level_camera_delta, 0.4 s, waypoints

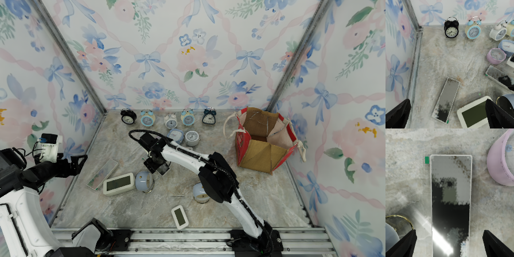R -178 738 369, -25 94 22, 66 0 75, 81. L -457 534 291, 6 59 80, 100 0 -7, 92. Camera 796, 0 78 63, 100 0 0

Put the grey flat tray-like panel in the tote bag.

R502532500499500497501 L500500500500500500501
